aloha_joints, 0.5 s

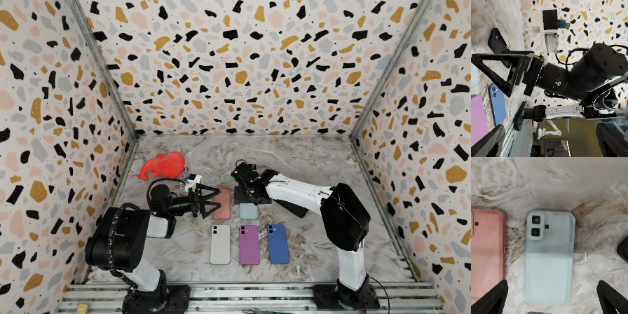R joints 46 115 85 -42 14 42, 338 -9 75, 39 5 -92, 4 -100 -4, 94. L joints -5 92 21 70 74 -89, 272 119 179, 19 -98 0, 1 1 100, 93. Camera -136 61 893, 64 -1 -77, -1 -100 1
[-0.091, 1.599, 0.371, 1.213, 1.287, -1.558, 0.99, 0.810, 2.002, 1.487, -0.741, 0.246, 0.737, 0.99]

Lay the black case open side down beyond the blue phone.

[-0.091, 1.599, 0.371, 1.213, 1.289, -1.558, 1.00, 0.580, 1.950, 1.493, -0.886, 0.046, 0.171, 1.00]
